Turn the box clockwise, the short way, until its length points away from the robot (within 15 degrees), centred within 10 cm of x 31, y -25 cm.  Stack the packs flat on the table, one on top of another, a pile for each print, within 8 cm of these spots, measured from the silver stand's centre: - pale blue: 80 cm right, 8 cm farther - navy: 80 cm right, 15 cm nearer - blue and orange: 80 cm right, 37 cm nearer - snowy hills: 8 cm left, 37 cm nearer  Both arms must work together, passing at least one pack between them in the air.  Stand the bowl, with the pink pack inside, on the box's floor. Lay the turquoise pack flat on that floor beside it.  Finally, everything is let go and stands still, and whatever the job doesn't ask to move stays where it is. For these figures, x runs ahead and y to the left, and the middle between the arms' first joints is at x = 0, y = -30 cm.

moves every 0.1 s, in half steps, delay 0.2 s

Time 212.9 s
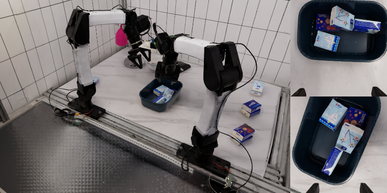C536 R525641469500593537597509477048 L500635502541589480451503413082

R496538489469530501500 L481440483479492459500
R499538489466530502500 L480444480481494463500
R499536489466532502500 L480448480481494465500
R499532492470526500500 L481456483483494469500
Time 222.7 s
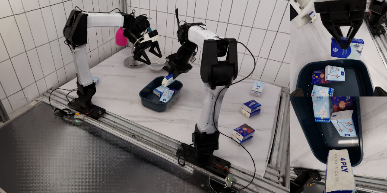C536 R533634471468593519565536433017 L515623488566554448437503423088

R517464513534500518500 L563478467494524475500
R512466514531498516500 L554478469494522478500
R507468513527496513500 L545478474495520481500
R506474512524496511500 L535478477496516482500
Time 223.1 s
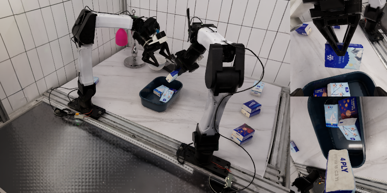C536 R538629471462587532559549436017 L525624484564548439429505430088

R504478511523496510500 L530480480498516483500
R503480510521496509500 L526484479497514485500
R503478510520496507500 L525484481498514486500
R503478510520496507500 L522486481497512488500
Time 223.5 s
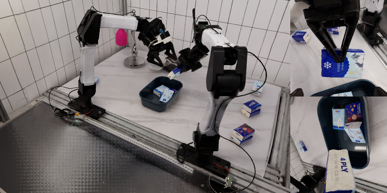C536 R540627472458582538555556439017 L530623482562544435425508434088

R504480508520496507500 L522486481497512488500
R502482507518496506500 L519486482497512488500
R498484506516496505500 L517488485497510488500
R496486509514496501500 L511486489497508490500
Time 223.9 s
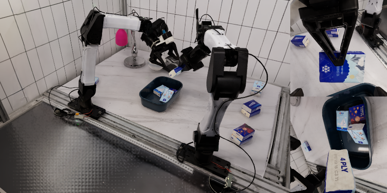C536 R541625472456580541553560440017 L533623481561543433423509437088

R495490506514496501500 L507486490497506490500
R497490508512496501500 L506486489497506490500
R497490508512496501500 L506488489496506492500
R497490508512496501500 L506488489498506493500
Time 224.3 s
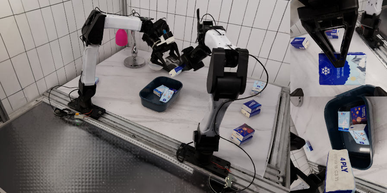C536 R541624472455579543552562441017 L534622480560542432423510438088

R496492505512496501500 L504492491498506493500
R498494503507498500500 L505494494499504494500
R499496504 L502496497
R499498504
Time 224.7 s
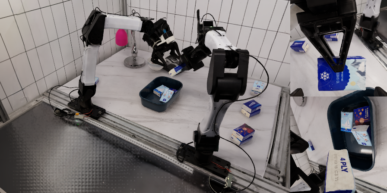C536 R541623472455577545553564444017 L534621479560539430422511439088

hold
hold
hold
L505508494502500504500
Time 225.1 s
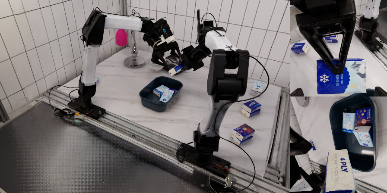C536 R541623473454576546553565445017 L534621479560538430421512440088

L509516484504500505500
L517522478504500505500
L519524479504498505500
L518530486504494508500
L512532494503492510500
L511530499503492510500
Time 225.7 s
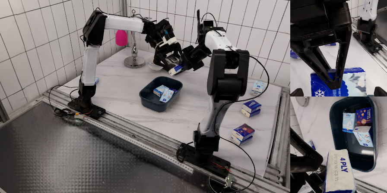C536 R541623473454576546553565445017 L537621474558538428419514443088

L510528500503492510500
L510526497503492510500
L511530496503494510500
L511532496503494510500
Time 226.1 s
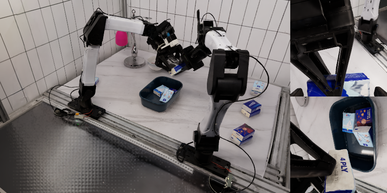C536 R541623473454576546553565445017 L539622472558538428419514443088

L507528500503492510500
L504526505503492510500
L502522507503492510500
L500520507501492508500
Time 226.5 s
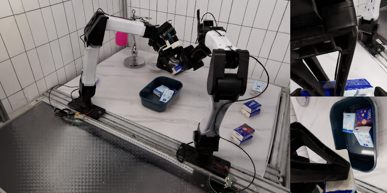C536 R541623473454576546553565445017 L540624470558539428419514443088

L500520507501494508500
L500520507501494508500
L498516506502494507500
L499514504501496506500
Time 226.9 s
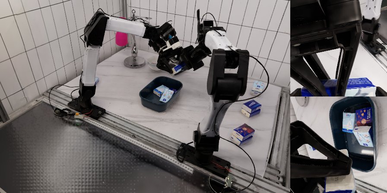C536 R541623473454576546553565445017 L540624471558539429420513442088

L498508503
hold
hold
hold
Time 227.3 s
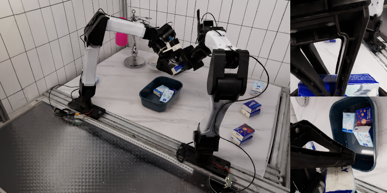C536 R541623473454576546553565445017 L540627471558541430420511440088

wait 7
L501498498501500498469
L500498500501500498469
L500498500501500498483
L500498500501500498495
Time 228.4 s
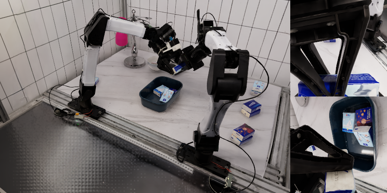C536 R541623473454576546553565445017 L540627471558541430420511440068

L500498500501500498495
L500498500501500498495
L500498500500500500505
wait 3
R500500500502498501526
R500500500502498501526
R498500499502498501516
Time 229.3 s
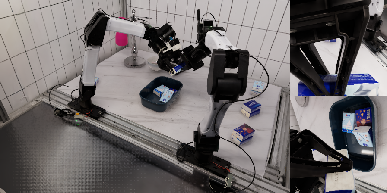C536 R541623473455576546553565445021 L540627471558541430421511440062

hold
hold
hold
R510482487
R524464475
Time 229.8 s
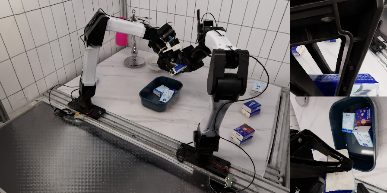C536 R541623473454576546553565445041 L540627471558541430421511440062

R527452458507494490500
R524446443516486482500
R507464438523478473500 L476506512502494504500
R499482442528474466500 L451514525504490508500
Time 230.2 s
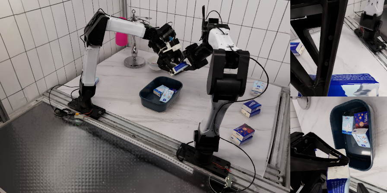C536 R545619471455576548554565447041 L540627471558542430420511440062

R497502455524476465500 L426520534506484515500
R498518466521480466500 L416522541509482514500
R500516477522482469500 L415524538509482514500
R502514481522484469500 L415532536509484517500
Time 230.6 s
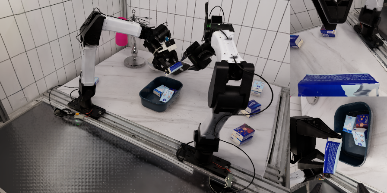C536 R544614462459574554567564463041 L533628474560545433423508436062

R503506482524484468500 L416536537508484519500
R502504484526484469500 L414538537507484520500
R503506490518490476500 L436530524506490515500
R503506490518490476500 L436528521505490516500
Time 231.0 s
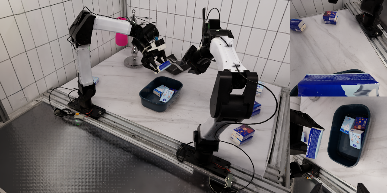C536 R543616459463573558578558476041 L521631481563551442430505429062

R503506490519490475500 L429530524505490516500
R502508484523486473500 L414536530505486519500
R503504490519490479500 L433528522505490516500
R504502491520490477500 L434528517505490516500
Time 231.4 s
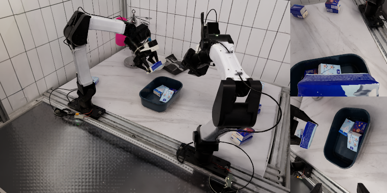C536 R543617456466571562584552486041 L511634486563557448435503424062

R502504491520490477500 L430530519505490516500
R501508486522488474500 L414536527505486519500
R503504490517492478500 L433528519503490515500
R503502492520492477500 L433528515502492517500
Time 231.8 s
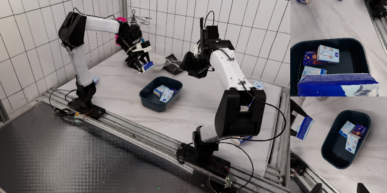C536 R542617453467568566589545497041 L501637491564562455441501419062

R503504492521490476500 L428532515503492520500
R503510487522488474500 L412536523501488521500
R504502491519492479500 L430528512502492517500
R503500492519492479500 L430528509502494517500
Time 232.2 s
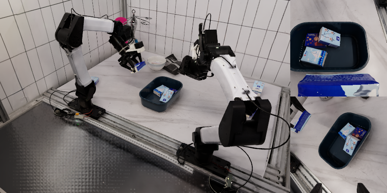C536 R541618450469565569593537507041 L492640497563568462447500415062

R503502492521490476500 L426530511501492518500
R501508488522488474500 L413534519501488521500
R503506492517492478500 L433528509499492517500
R505500494519494479500 L434528505499494517500
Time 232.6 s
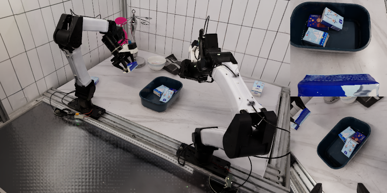C536 R540618447470561574595527516041 L481643502561573469454500411062

R505502494521492476500 L427528507499492517500
R504504488525490474500 L412532516500488520500
R505502494520494480500 L434526505498494516500
R505500496519496482500 L436528501497496518500
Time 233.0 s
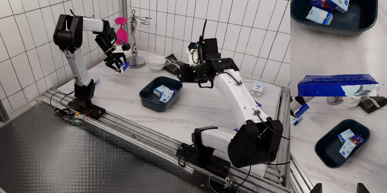C536 R540618445470557577595516525041 L471646507558578476462500408062

R505500496519496482500 L429530504495494519500
R503500492520494480500 L415536513494488521500
R505500496515496484500 L436530501492492517500
R508498503510500490500 L437532500491494516500
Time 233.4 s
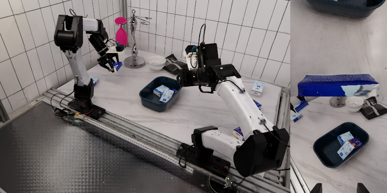C536 R539619442470553579595506531041 L461648512554582483468502405062

R510500507508504493500 L432534503492494517500
R508500506505504496500 L417538512493488520500
R506500505505504496500 L439532504492494514500
R506498505504504498500 L440530507495494514500
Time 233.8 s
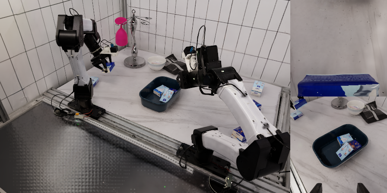C536 R539619441470551581594501534041 L450651516549586489476501403062

R506498505 L435530513496492515500
R503498502 L420534522497488518500
L441526515496492515500
L443532519499494514500
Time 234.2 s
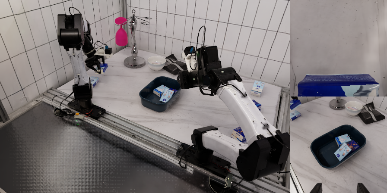C536 R540619442472551582594499533041 L440655519544589492483500401062

L443536519500494513500
L439542521500492513500
L447540517499494512500
L466540509497498508500
